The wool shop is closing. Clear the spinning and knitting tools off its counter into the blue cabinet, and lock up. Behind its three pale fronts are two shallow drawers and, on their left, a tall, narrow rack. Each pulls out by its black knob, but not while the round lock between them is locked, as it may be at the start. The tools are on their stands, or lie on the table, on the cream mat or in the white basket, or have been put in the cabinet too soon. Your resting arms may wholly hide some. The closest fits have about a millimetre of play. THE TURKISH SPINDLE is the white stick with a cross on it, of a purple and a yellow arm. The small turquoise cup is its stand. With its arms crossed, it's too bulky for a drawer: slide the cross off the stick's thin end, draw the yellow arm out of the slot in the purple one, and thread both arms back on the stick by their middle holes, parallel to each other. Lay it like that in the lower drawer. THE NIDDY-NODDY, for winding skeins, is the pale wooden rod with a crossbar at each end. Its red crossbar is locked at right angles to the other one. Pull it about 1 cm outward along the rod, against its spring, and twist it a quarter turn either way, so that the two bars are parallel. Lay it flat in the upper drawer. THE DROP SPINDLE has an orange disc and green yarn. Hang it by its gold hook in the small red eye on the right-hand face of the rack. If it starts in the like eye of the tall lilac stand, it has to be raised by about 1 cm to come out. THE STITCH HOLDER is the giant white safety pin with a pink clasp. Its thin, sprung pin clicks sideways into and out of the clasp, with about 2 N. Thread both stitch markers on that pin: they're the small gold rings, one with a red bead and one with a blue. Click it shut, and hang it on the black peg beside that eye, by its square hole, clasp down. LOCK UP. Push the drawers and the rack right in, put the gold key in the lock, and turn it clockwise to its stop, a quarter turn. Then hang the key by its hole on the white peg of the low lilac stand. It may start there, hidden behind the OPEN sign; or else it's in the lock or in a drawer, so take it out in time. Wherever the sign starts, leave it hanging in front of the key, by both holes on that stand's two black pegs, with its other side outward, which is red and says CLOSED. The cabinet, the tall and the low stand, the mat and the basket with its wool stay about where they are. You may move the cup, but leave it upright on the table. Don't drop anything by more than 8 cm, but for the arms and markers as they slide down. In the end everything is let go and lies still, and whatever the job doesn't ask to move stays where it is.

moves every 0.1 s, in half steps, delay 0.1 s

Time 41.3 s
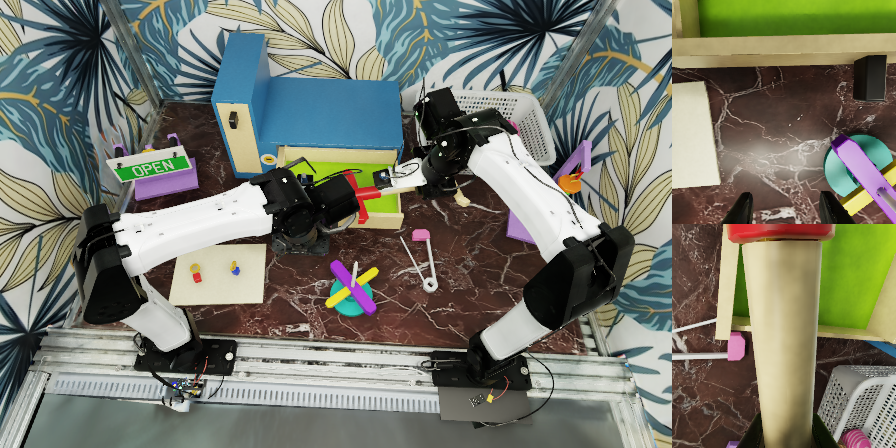C559 R550660373493594534481465592021 L487672342499595532600501499037

R426504533494524504490 L461508474
R426506529493524501490 L471506481
R430506526493524501490 L476506485
R429510523494522499490 L485506489
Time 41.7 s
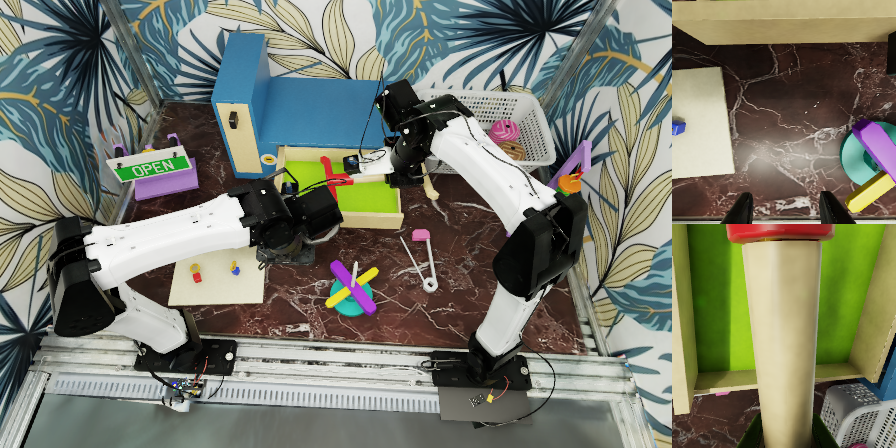C559 R537662379495595532489468594021 L481673339499595532600501500037

R437510520494522499490 L490504493
R444508519495520498490 L495502498
R460504511496516498490 L495502498
R471504507496514498490 L495502498
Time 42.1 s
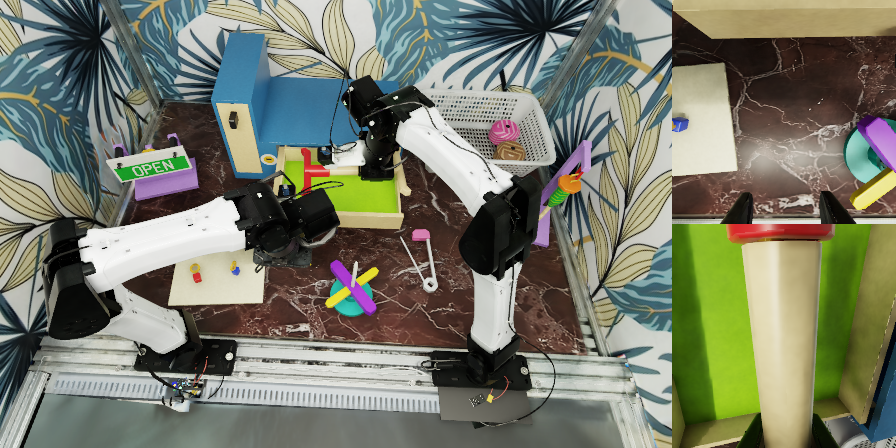C559 R527665384497595530496470595021 L481673338499595532600501500037

R479506504496512498490 L495502498
R478504506496510498490 L496502498
R479508504496508498490
R482506501497506497490
